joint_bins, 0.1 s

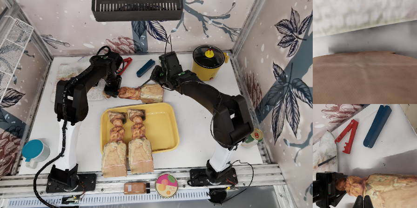R joints 27 101 77 -18 -4 49, 438 -65 173, 62 42 -66, -12 -79 -61, 1. L joints -19 136 115 -64 0 -101, 452 144 30, 8 -1 -100, 99 -14 8, 52. Camera -129 -45 883, 50 -3 -86, -4 -100 1

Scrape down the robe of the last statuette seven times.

133 133 138 124 133 133 0 128 128 128 128 128 128 32
